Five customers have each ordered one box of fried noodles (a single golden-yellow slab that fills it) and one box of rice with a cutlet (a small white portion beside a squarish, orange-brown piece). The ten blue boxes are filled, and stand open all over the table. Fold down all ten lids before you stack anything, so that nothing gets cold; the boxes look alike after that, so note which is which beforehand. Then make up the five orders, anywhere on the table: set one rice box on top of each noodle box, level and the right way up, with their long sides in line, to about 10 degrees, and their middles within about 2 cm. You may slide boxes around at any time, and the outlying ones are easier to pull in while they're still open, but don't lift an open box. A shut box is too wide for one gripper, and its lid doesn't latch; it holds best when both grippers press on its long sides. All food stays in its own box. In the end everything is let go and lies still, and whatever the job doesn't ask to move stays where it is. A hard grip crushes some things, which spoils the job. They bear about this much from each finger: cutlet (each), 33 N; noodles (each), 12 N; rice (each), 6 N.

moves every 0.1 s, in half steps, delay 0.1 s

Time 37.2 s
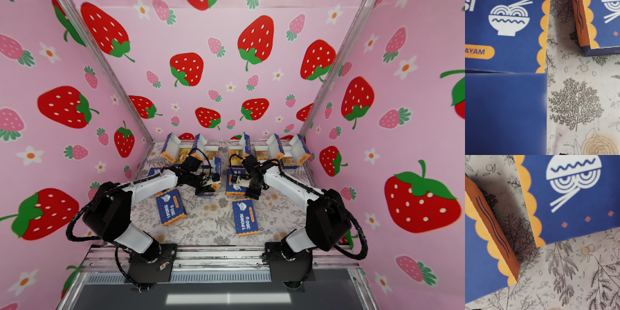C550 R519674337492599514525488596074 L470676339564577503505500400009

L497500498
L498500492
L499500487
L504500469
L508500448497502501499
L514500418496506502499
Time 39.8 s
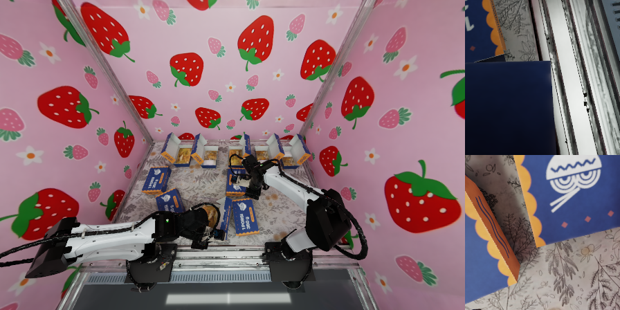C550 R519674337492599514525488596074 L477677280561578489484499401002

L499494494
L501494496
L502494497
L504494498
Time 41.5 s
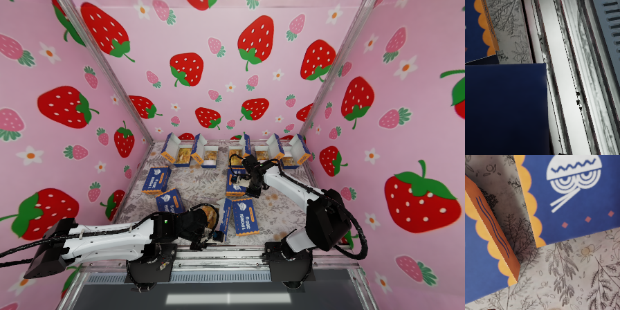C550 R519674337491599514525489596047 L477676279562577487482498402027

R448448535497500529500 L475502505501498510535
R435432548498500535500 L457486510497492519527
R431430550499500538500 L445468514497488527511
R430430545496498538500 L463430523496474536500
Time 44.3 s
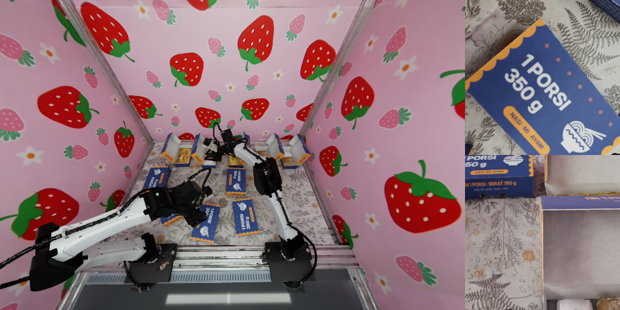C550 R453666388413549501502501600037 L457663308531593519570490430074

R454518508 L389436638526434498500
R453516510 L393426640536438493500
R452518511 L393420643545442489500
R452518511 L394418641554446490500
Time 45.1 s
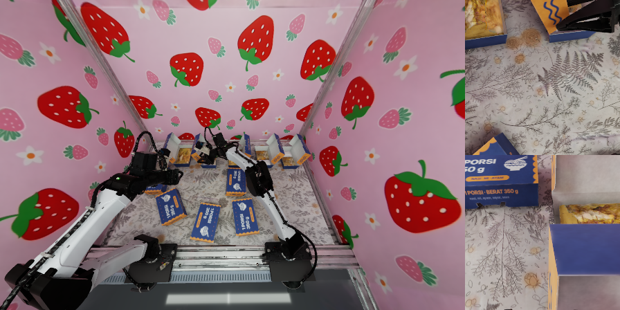C550 R441672387412548499500502600037 L424642347519573566598489484074

R486504510505502503500 L434460581522476507500
R489502512505500503500 L458480549513484509500
R489504512505500503500 L472490532508490510500
R491504511 L477492523506492509500
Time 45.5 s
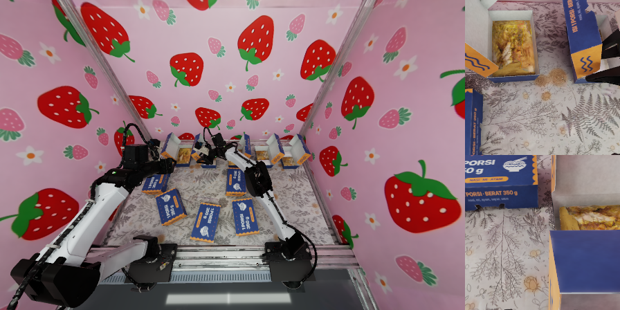C550 R440672387412548500501502600037 L417637356513566574599489492074

R493508507 L478496522503492509500
R494506506 L478496519503490509500
R494502506 L478496519502490508500
R495496504 L479496517503492507500
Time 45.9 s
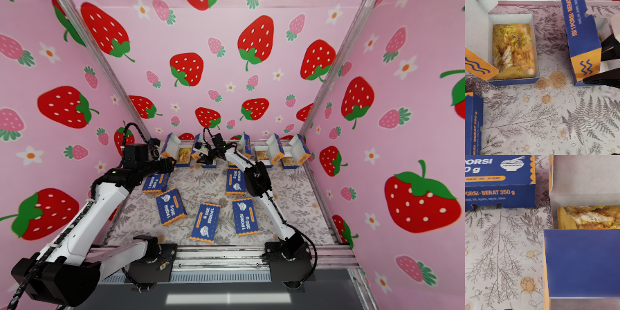C550 R440673388412548500501501600037 L417636357513565575599490492074

R496494502 L482498512503494507500
R497494501 L489498505502496504500
L494500501
hold
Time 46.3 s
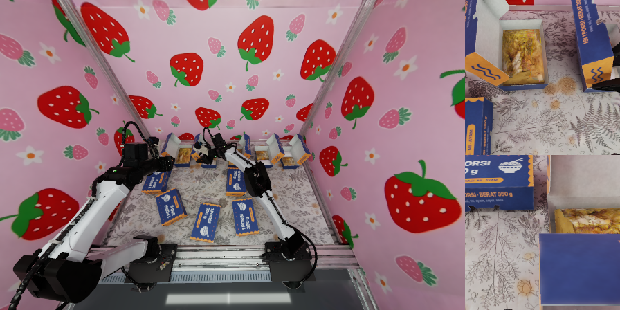C550 R439673389412547501501500600037 L414636359509564576600493495074

hold
hold
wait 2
R500498500500500500464 L496502499499498502500
R500500500500500500464 L488502499
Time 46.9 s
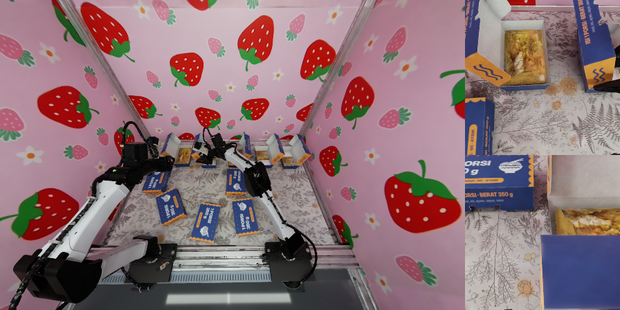C550 R439673388412547501501500600026 L414636359508564576600493495074

R500500500500500500485 L471502500499492502500
R500502500 L455504499498488503500
R498500499502502501500 L451504498499486504500
R495498497503502502500 L449504497499486504500
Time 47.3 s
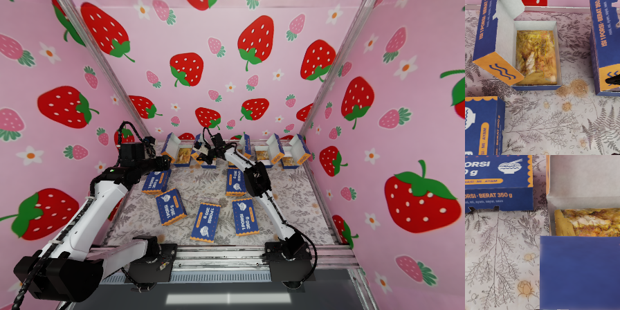C550 R439673389412547501501501600002 L409636359504564577600494500074

R493496481505504503499 L461504498498490503500
R494492465508504503499 L471504497498492503500
R492492437506506502499 L487504498
R490492414502508501499 L497504498
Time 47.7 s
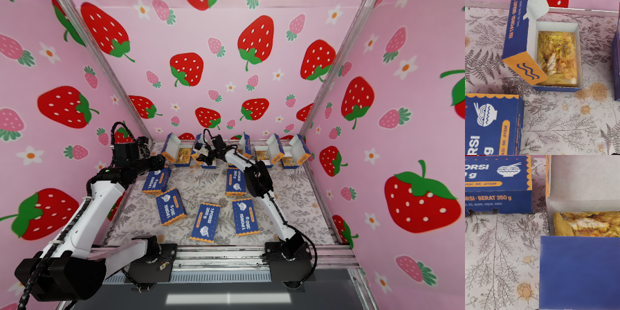C550 R439673387411545504503497600002 L402636359498564577600496507074

R485492392497508501499 L498504499
R485492382496508499499
R484494379496508499499
R489494380497510501499
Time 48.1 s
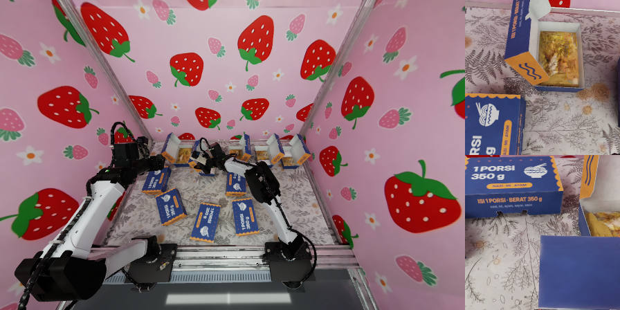C550 R437673371411545507506497600002 L402636359497564577600496507074

R491494384497510501499
R491496386497512501499
R493496392496510499499
R494498393496510499499
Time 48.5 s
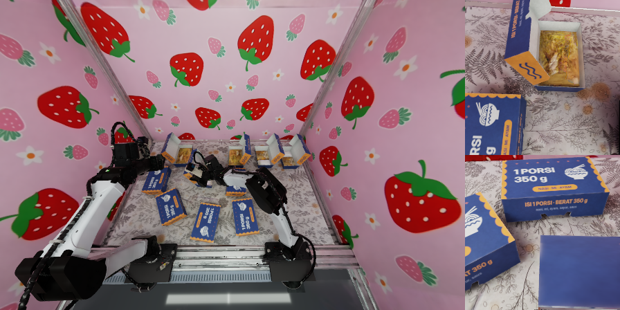C550 R435673351411545509509498600002 L402636360497565576600496507074

R498500405496508499499
R500500416497506498499
R504502440
R507504457498502496499
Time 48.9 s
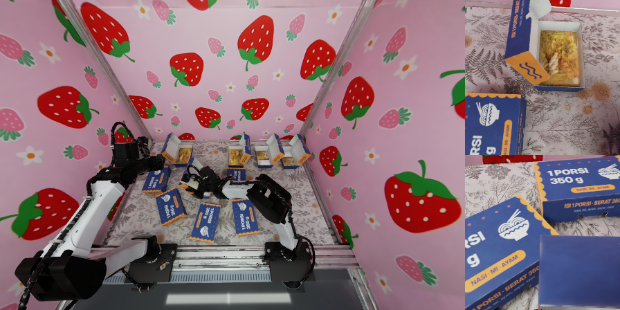C550 R433673336412546510511500599002 L402636360497565576600496507074

R509504475
R511502483
R513504484
R513504484
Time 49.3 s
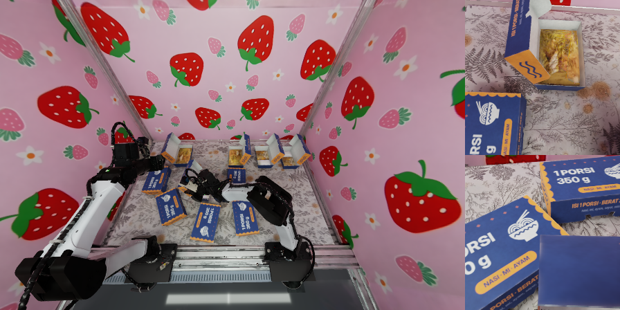C550 R432673334412546511512500599002 L402636359497565576600496507074

R511504483
R511504483
R512504486
R508502491
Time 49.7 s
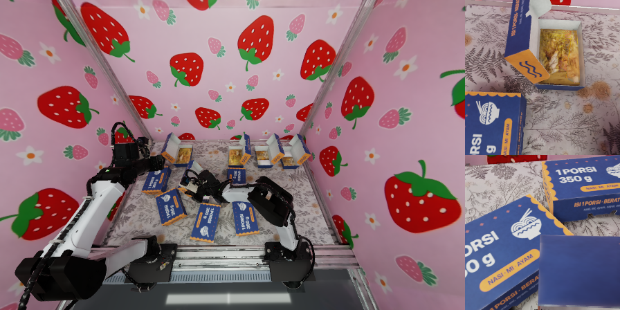C550 R433673333412546511512500599002 L402636359497565576600496507074

R507502497
R504502501
R503502502
hold
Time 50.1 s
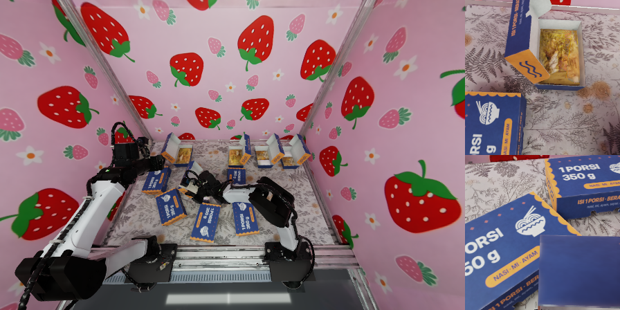C550 R434673332412547510512501599002 L402636359497565576600496507074

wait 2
R502502501500500500540
R502502501500500500540
R509498501500500500540
R515484503501502503535
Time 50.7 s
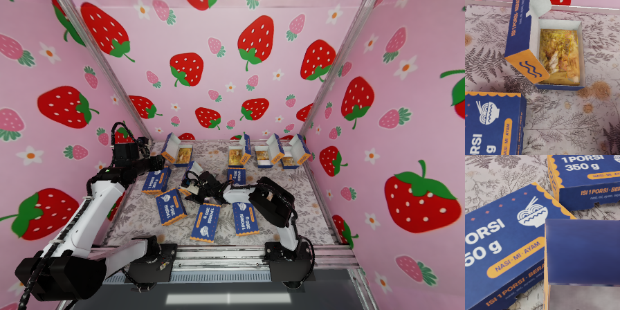C550 R435675331414549509511501599044 L402636359497565576600496507074

R534472506497510498527
R549458506493518493510
R534416518493544493500
R514386529493568493500
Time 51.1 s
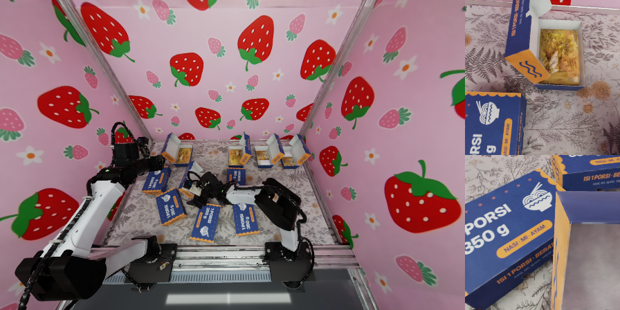C550 R440673329416554511514502599074 L402636359497565576600496507074

R467362531496586514500
R426344525500596536500
R403376520500596562500
R396410522498598578500
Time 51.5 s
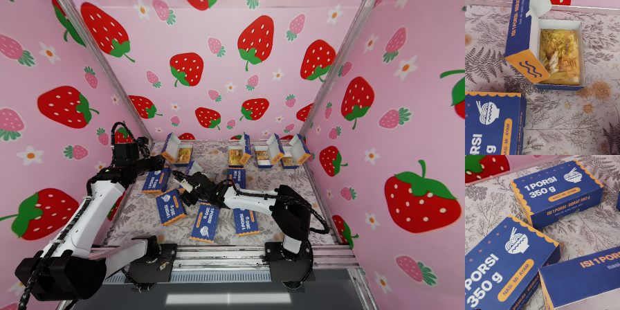C550 R434652328421549538545503589074 L402636359497565576600496507074

R406486526493596579500
R419532525488594579500
R444562523490586558500
R462568521493580539500
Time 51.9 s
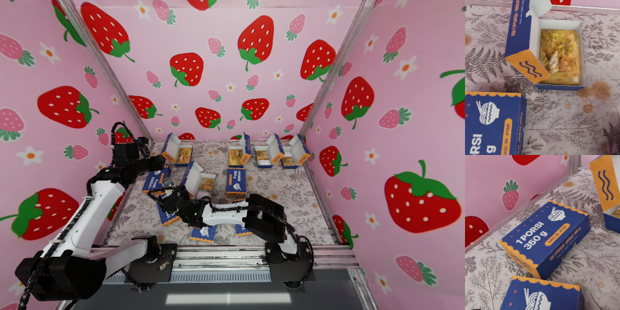C550 R418656326432531567573518566074 L402636359497565576600496507074

R482550519497562505500
R499542516498548474500
R510532514498534453500
R512530511498528441500
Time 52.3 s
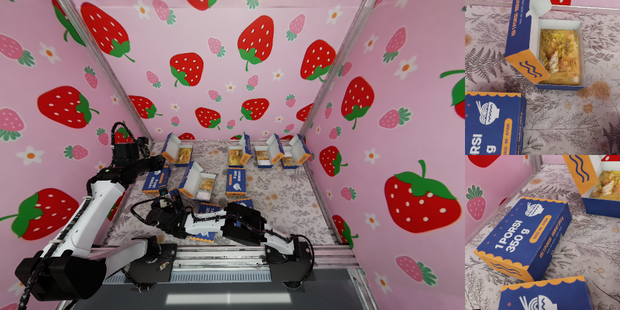C550 R412664326452532581588518545074 L402636359497565576600496507074

R506542516499520444500
R498552521499516451500
R493562539500512467500
R486558560501510484500
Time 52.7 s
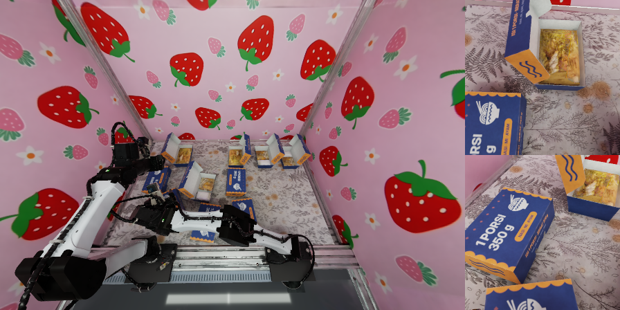C550 R408663328465542584592499539074 L402636359497565576600496507074

R505542558502510497500
R521522559504510505500
R552504537503508509500
R573476513503506517500
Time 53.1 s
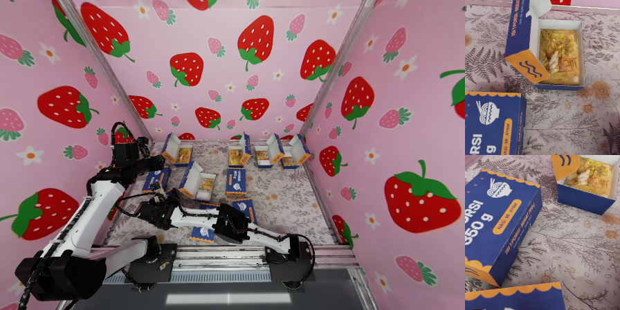C550 R411674335472545585593490536074 L402636359497565576600496507074

R588442498505506525500
R589422497506506535500
R592450496507506533500
R594490495506506528500
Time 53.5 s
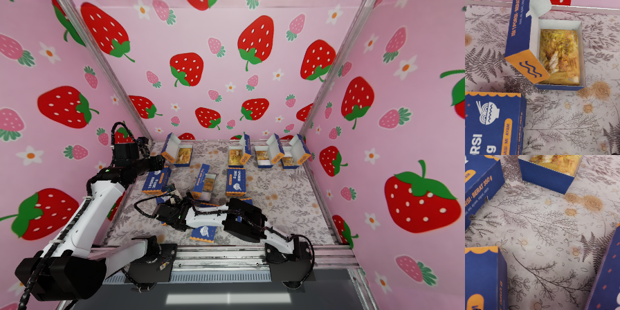C550 R430674333474546585592487536074 L402636359497565576600496507074

R578512499504508519500
R560512504503508517500
R529482510503508517500
R511460512504508519500
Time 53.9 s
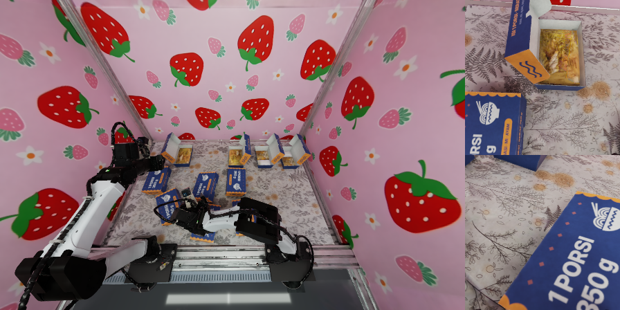C550 R445679330475547585592485536074 L402636359497565576600496507074

R496452514504506522500
R494464513504506519500
R496476514503506517500
R497482512503506514500
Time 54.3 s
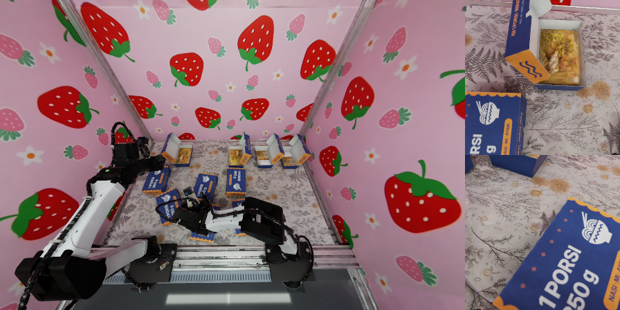C550 R446676330474546585593488535074 L402636359497565576600496507074

R497484512503506514500
R495482511503506514500
R495484511502506511500
R497486508502506508500
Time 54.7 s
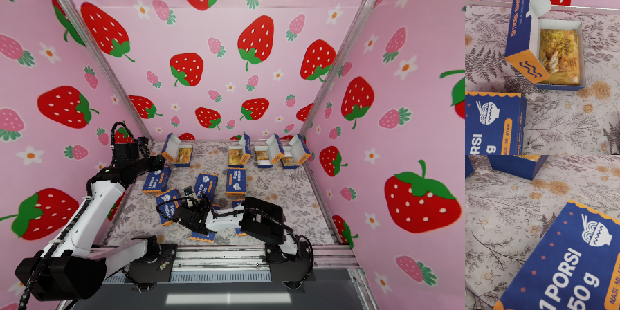C550 R446675331473545585593490535074 L402636359497565576600496507074

R498488506503504507500
R498488503501504506500
R498490503
R499492502
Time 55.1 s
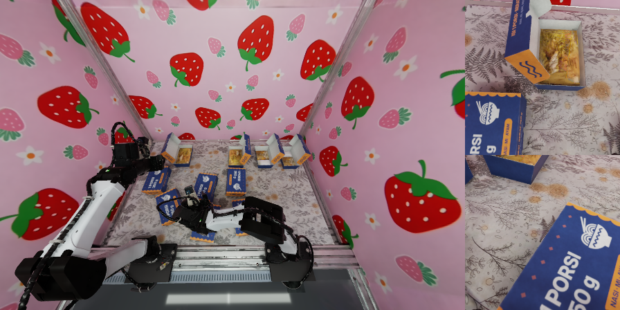C550 R446675332473544586594493533074 L402636359497565576600496507074

R497494501
R499496502
hold
hold
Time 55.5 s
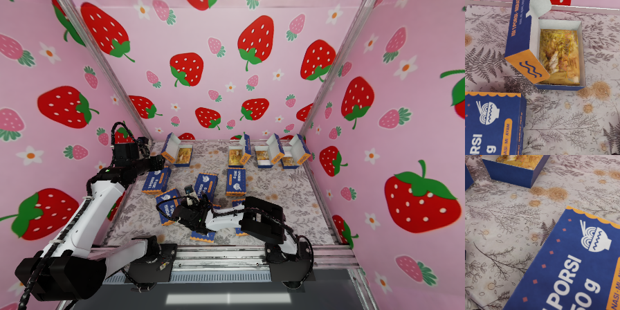C550 R445674332473543586595494532074 L402636359497565576600496507074

hold
hold
hold
hold
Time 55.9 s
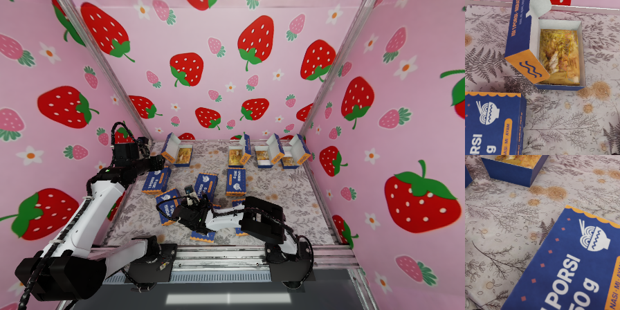C550 R446674332474543586595494532074 L402636359497565576600496507074

R510498507498498503500
R522494514494496508500
R561492538488498514500
R593494555481498518500
R619492570478502522500
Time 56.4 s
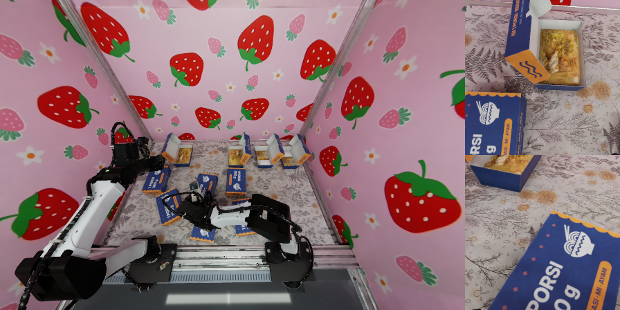C550 R453671336474545586596498530074 L402636359497565576600496507074

R626490574479502524500
R624492573482502527500
R622496569485502526500
R618498569488504526500
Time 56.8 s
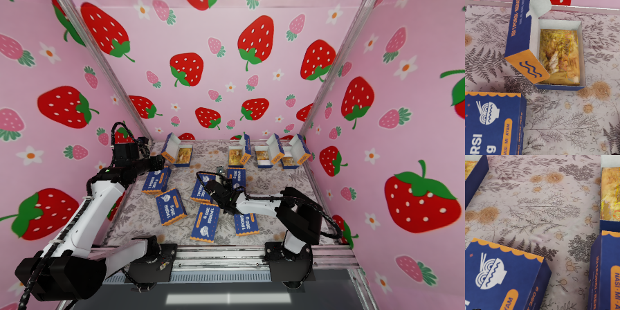C550 R478667352478548585597513518074 L402636359497565576600496507074

R617496570490504527500
R614492571494506527500
R614492574498508528500
R586500566500504522500
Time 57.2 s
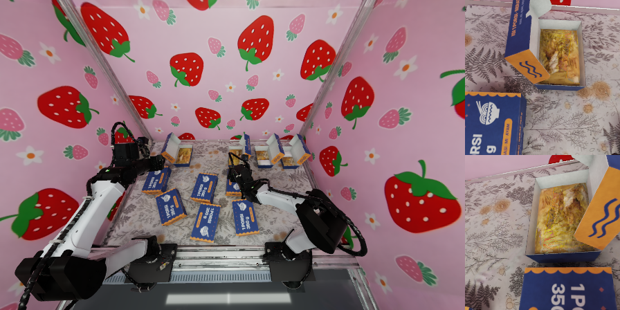C550 R504663367483548586596527504074 L402636359497565576600496507074

R561510564503500517500
R516526559503494509500
R486540558501488506500
R466548559499486502500
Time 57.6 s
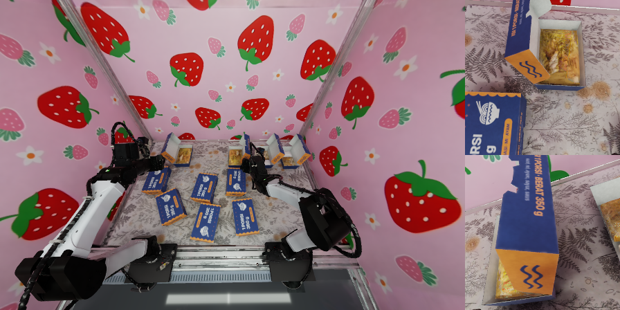C550 R519663378488546588594534495074 L402636359497565576600496507074

R462540564502486501500
R467534567503490502500
R471538565503490502500
R474536550502492501500
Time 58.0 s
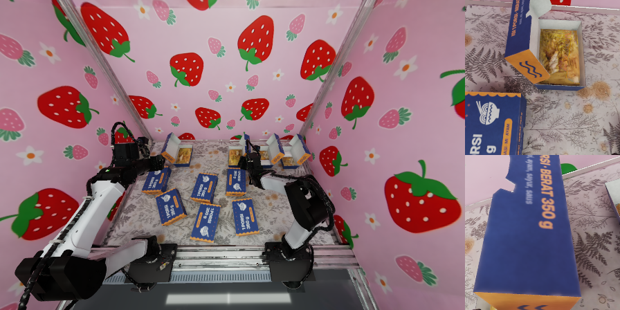C550 R515669387486548587594534496074 L402636359497565576600496507074

R477532535500492500500
R480522520500490500500
R482518512502490501500
R486520507500490500500
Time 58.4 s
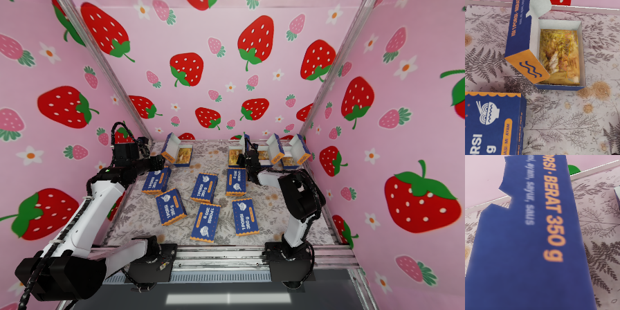C550 R514671392486547587594535496074 L402636359497565576600496507074

R485522504500492500500
R484524502500492500500
R483524503500492500500
R487520501498492499500
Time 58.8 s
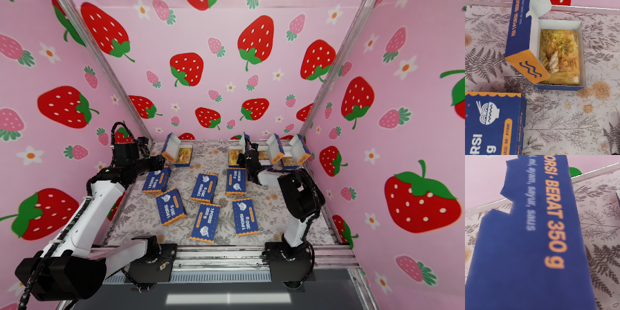C550 R514671393485547587594535497074 L402636359497565576600496507074

R491512499
R494502498
hold
hold
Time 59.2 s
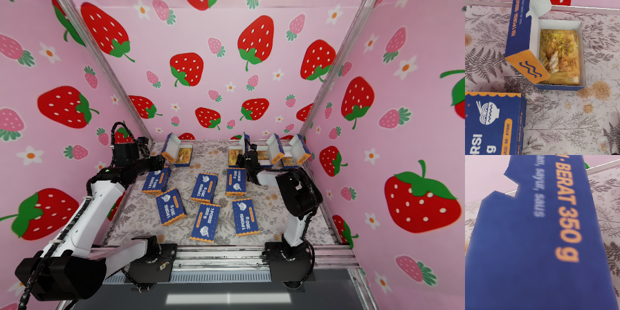C550 R512673393483547586594535500074 L402636359497565576600496507074

hold
R501504498
R501504498
R501504498
R501504498
R501504498
R501504498
R501504498
R503504499500502500460
R503504499500502500460
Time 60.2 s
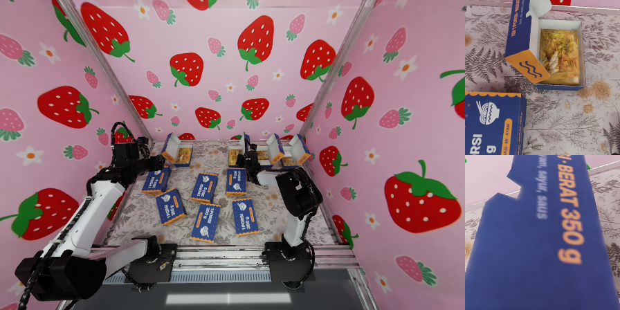C550 R512673393482547587594535500065 L402636359497565576600496507074

R503502499500502500475
R503502499500502500488
R503504499498502499488
R501504498498504499488
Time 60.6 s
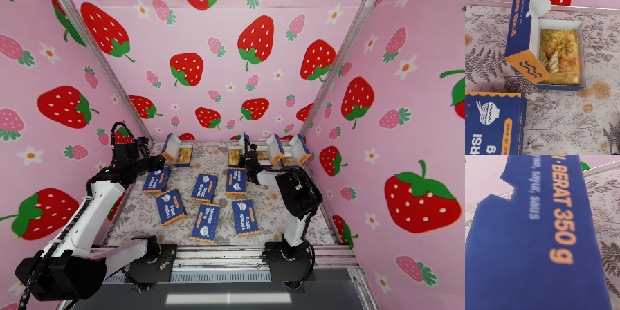C550 R512673393483547587594535500043 L402636359497565576600496507074

R487504498498508499490
R476504501498512499490
R450506500498514499490
R425506501496514502490
R401504504496514507490
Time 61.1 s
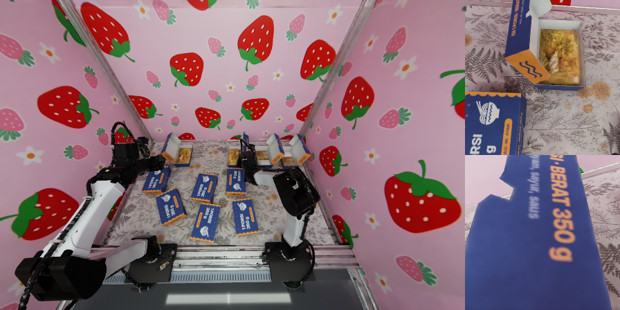C550 R510673394491546588595530494043 L402636359497565576600496507074

R381504502495508511490
R371502489496502514490
R366500471498496518490
R375500439497490519490
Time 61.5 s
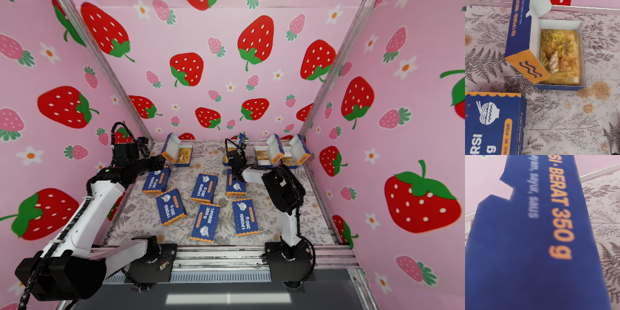C550 R501673396505546589595526481043 L402636359497565576600496507074

R383498415497486519490
R391500404495480518490
R404500403493478517490
R419500415492476516490
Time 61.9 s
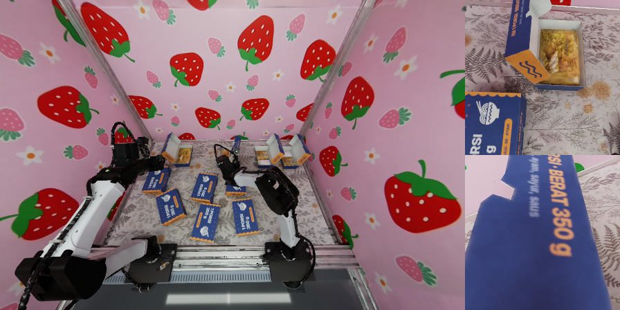C550 R492673389507543590593529478043 L402636359497565576600496507074

R432502429489476512490
R439502440490476508490
R443500448489476505490
R444502451489476505490
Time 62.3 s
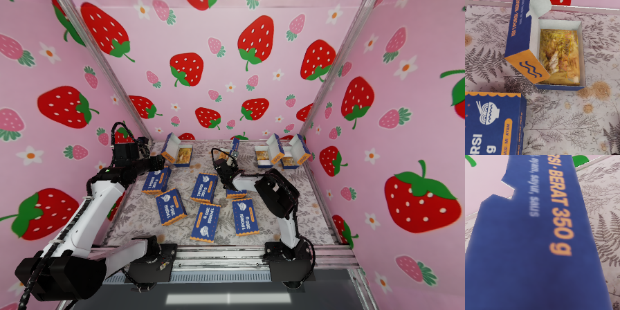C550 R490673385506542590592533479043 L402636359497565576600496507074

R444502451488474504490
R444500451488474504490
R444502451489474502490
R444502451488474504490
R444500451489474505490
R444502451489474505490
R444502451488474504490
R443502452489474502490
R443502452489474502490
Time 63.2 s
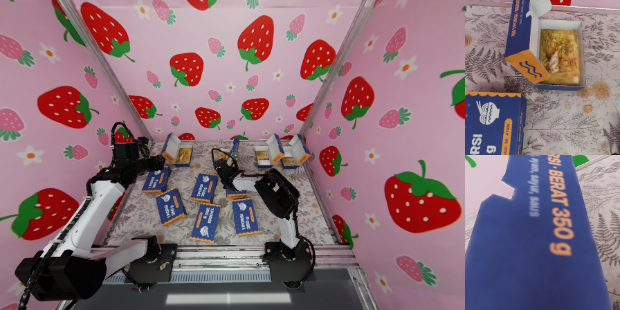C550 R490673385506542590592534478043 L402636359497565576600496507074

R443502452489474502490
R500500500500500500490
hold
R495500497
R492500497
R485500497500494500490
R478500500500490500490
R460498502500484500490
R442498507500478500490
R433496496500476500490
R425496486499476504490
R428496467499478509490
R431496449499480512490
